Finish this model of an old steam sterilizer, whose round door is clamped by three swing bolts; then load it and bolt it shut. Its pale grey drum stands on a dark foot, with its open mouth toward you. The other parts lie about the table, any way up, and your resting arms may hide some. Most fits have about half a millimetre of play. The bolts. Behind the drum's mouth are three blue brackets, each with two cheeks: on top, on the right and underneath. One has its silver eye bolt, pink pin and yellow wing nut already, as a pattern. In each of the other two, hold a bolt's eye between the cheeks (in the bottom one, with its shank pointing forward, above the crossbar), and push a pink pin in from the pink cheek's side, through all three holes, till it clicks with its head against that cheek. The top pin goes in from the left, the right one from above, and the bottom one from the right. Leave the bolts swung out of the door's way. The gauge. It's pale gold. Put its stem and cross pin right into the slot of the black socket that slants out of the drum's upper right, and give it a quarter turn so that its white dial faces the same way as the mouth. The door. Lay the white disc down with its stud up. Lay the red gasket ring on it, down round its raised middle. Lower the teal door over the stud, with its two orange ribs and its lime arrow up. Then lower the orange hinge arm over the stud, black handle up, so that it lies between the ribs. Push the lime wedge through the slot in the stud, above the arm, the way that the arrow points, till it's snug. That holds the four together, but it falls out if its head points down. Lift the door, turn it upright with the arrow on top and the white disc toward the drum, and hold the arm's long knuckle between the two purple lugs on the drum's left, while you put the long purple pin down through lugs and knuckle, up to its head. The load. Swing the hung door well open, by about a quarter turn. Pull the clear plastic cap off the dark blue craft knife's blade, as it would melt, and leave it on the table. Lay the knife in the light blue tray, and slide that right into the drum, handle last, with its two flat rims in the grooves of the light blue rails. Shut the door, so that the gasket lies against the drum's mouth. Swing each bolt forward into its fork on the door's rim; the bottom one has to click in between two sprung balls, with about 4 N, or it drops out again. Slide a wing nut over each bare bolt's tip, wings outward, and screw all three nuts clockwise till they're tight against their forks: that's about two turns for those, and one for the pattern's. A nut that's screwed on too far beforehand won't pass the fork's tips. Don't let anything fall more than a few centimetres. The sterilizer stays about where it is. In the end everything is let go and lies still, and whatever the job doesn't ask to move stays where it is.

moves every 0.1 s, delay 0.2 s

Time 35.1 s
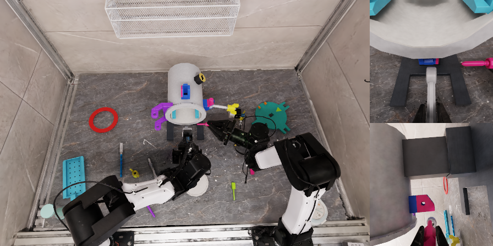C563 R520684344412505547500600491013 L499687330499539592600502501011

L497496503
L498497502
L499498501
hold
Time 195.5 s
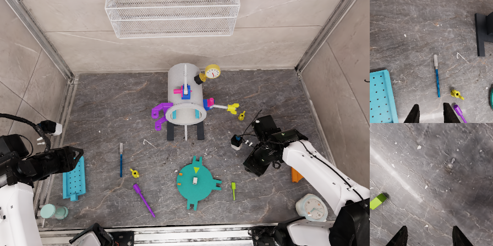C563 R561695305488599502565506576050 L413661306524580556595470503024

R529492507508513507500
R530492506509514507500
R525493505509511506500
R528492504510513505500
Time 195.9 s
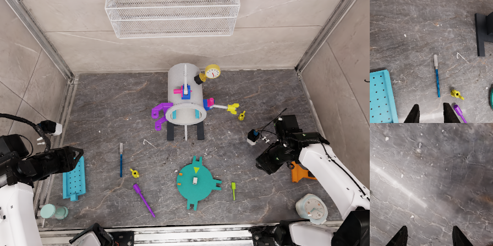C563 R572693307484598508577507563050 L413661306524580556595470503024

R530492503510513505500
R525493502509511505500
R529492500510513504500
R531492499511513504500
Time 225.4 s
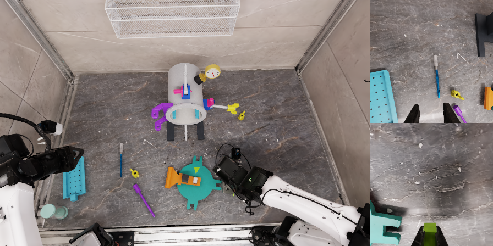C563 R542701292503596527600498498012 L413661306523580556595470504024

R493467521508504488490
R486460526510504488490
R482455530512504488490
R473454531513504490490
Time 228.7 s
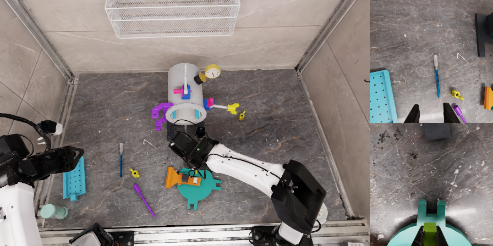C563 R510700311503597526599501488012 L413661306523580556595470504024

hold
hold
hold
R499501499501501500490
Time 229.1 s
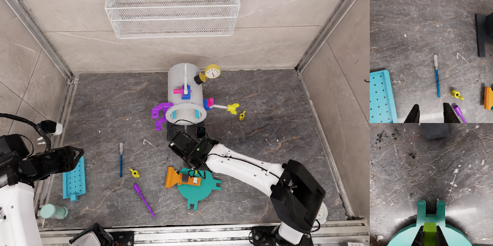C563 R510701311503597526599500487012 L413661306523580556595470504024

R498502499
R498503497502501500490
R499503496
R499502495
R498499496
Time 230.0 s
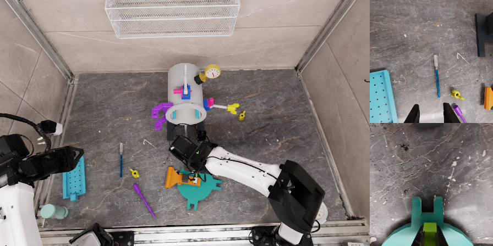C563 R511703309504597525599500485012 L413661306523580556595470504024

R499495502
R499495502
R500495502
R500496501
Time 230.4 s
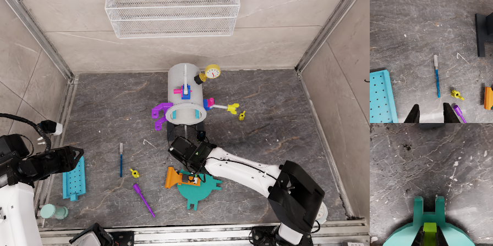C563 R510703309504597526599500485012 L413661306523580556595470504024

R500496501
R499496501
R499496500
R499497500
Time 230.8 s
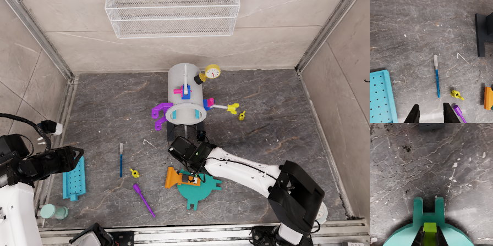C563 R510703309505596527599499485012 L413661306523580556595470504024

R499497500
hold
hold
hold
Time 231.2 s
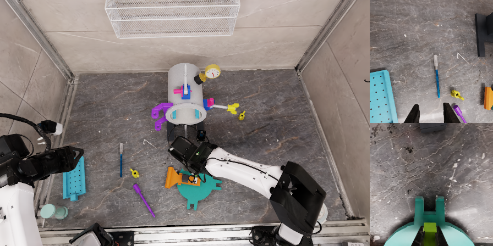C563 R510702309504596527599500485012 L413661306523580556595470504024

hold
R499500499
R499500498
R499500498
R500500498
R500500498
R500500497
R500500497
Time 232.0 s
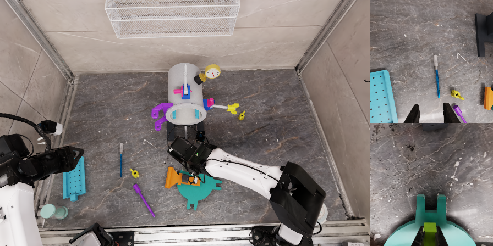C563 R510702308504596527599500486012 L413661306523580556595470504024

R501500496
R502500496
R502500496
R502501495
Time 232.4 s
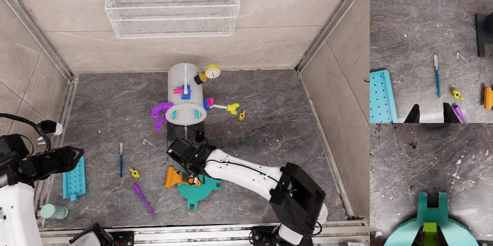C563 R509702308503596528599501487012 L413661306523580556595470504024

R502503493
R502504491
R502504491
R502504492
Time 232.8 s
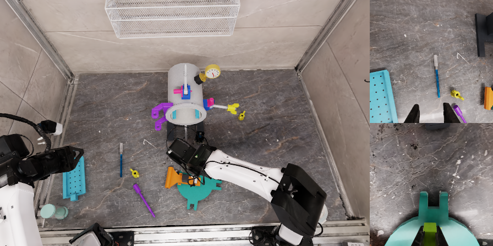C563 R509701307503596529599501486012 L413661306523580556595470504024

R502504493
R502504494
R502504494
R501503495
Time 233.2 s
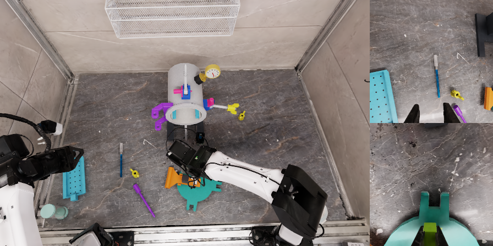C563 R509701307504596529599501486012 L413661306523580556595470504024

R500502496
hold
hold
R500499502
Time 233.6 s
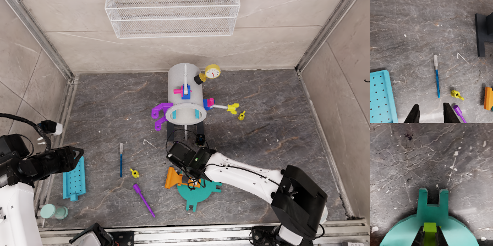C563 R510702305504596528599500486012 L413661306523580556595470504024

R500499502
R500499503
R500499503
R500499502
R499499502
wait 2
R500500500501501500490
R501500499501502500490
R502500497501503500490
R502500496501504500490
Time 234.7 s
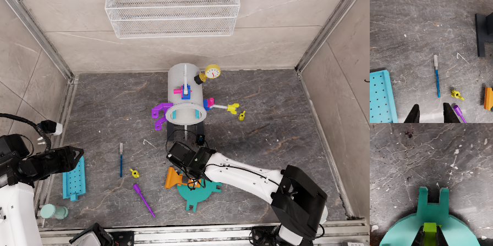C563 R510702305504596527599500486012 L413661306523580556595470504024

R502501493501504499490
R501501490501503499490
R500501491
R500501492
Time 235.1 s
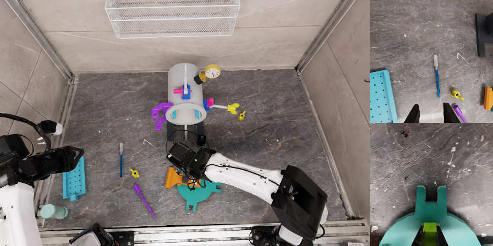C563 R510702304505596526598500483012 L413661306523580556595470504024

R501501492
R501501493
R500501492
R501502493
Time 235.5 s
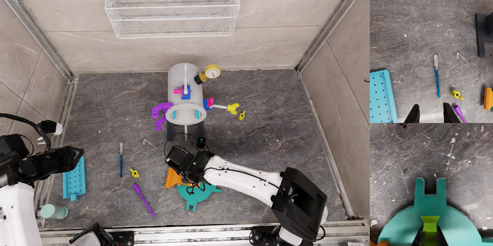C563 R509702301505596526598500482012 L413661306523580556595470504024

R501502494
R501501495
R502501497
R502501498
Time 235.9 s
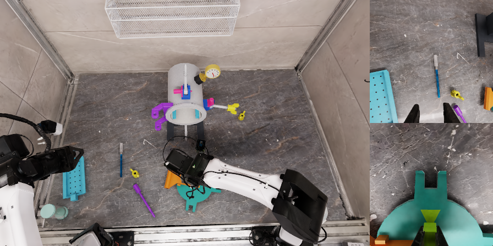C563 R509702299505596526598500482012 L413661306523580556595470504024

R502501498
R502501498
R502501499
hold
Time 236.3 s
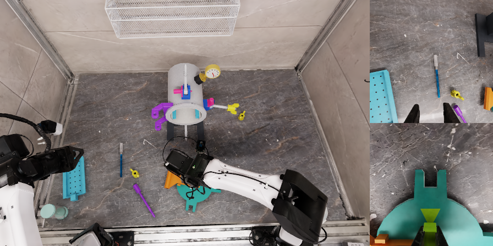C563 R509702299505596526598500481012 L413661306523580556595470504024

R502501501
R502501501
hold
hold
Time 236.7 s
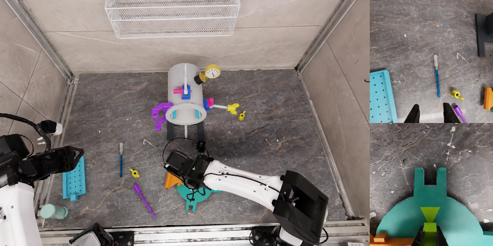C563 R509703299505596527598500481012 L413661306523580556595470504024

hold
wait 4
R501500500500499499514
R501501500500499499509
R501501500500499499506
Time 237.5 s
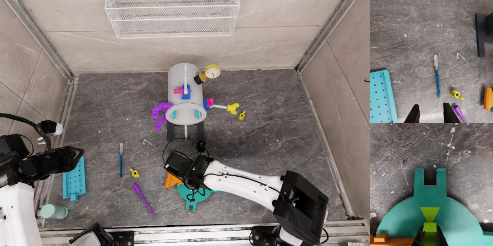C563 R509702299505596528598500481013 L413661306523580556595470504024

hold
hold
hold
hold
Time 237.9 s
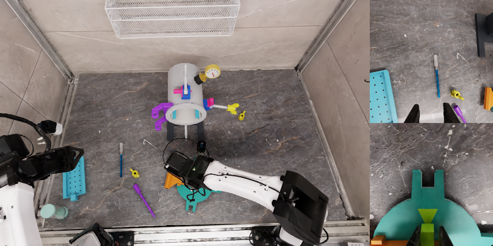C563 R510703299506596528598499481020 L413661306523580556595470504024

R503495497498500499500 L496508503497497504500
R506491494497500497500 L493516507495494507500
R506483496498499497500 L500528509491493508500
R504475499500498498500 L505538509488493508500
R503471501501497498500 L508540509488493508500
R504472502502495498500 L508540507489493509500
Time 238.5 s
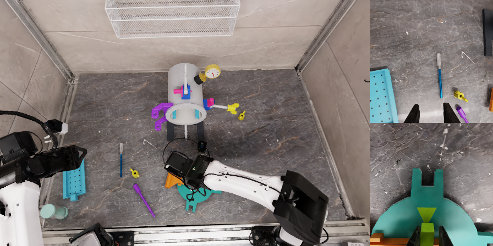C563 R511702298509596527598497482020 L415665307519584551596474506024

R505475503502493497500 L510539505490493510500
R506478502502492496500 L512539504490493510500
R504482503502494497500 L506530504493493508500
R503484503501492497500 L507529501494494508500
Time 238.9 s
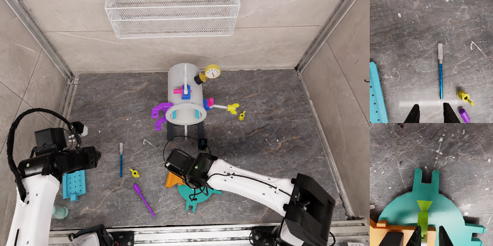C563 R512695298510596528599494486020 L422677308513591540598482509024

R503486502500489497500 L510530498495495509500
R503486501500487497500 L517534495494497510500
R501487500498483497500 L518536491493497510500
R500489498496479496500 L515533490494497510500
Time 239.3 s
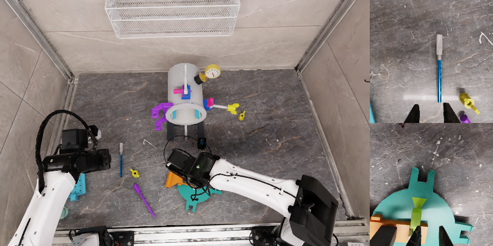C563 R514693298512595528599490495020 L428687307507594533599489511024

R499492497494476496500 L508525493496497508500
R497492495492474496500 L502517495498496507500
R495492494491473497500 L497510499499496505500
R495491494491473498500 L495506500499497504500
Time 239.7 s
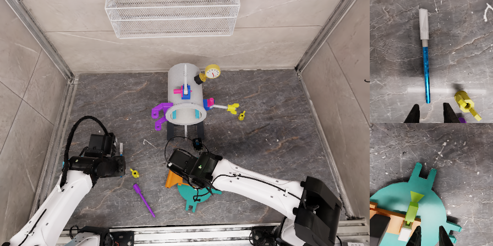C563 R515692297512595527598484515020 L435696304502597526600496509024

R495491494490473499500 L495505500499497503500
R495491493490473500500 L495505499499498503500
R494490492490473500500 L495505499499498503500
R493490492491472501500 L495505499499498503500
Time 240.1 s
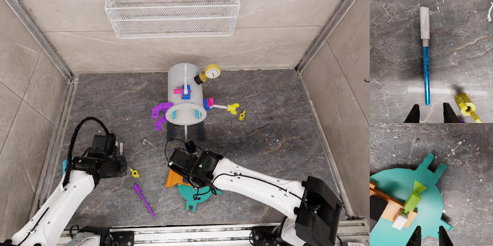C563 R516691295511597522589480541020 L436697304500597526599497510024

R493490492491472501500 L496505499499499503500
R493490492490472502500 L497504498
R493490492490472502500 L499502499
R493489492490472503500
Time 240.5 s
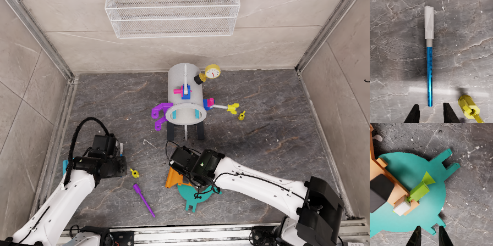C563 R516691293510598517574481564020 L435698304498597525599499512024

R493489492491472503500
R493489491491472504500
R490490492491473505500
R488491493491473507500
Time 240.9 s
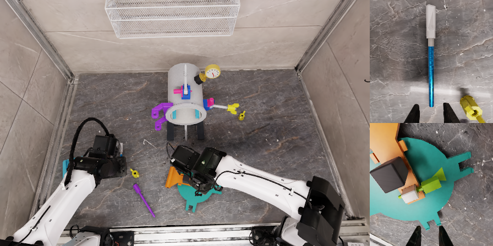C563 R516690291508599511554486583020 L434698304497597525599500512024

R484496498491476507500
R482501502490479508500
R481506506491485507500
R482512506491489505500
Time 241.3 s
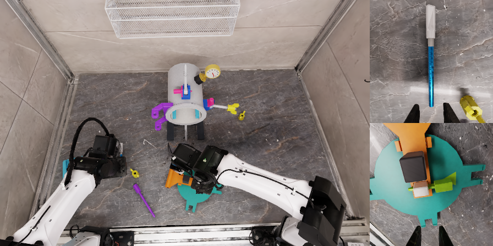C563 R515689290504600506533493594020 L434698304497597525599500512024

R484514504491492504500
R485509502493494505500
R485506503495496505500
R486506504495497505500
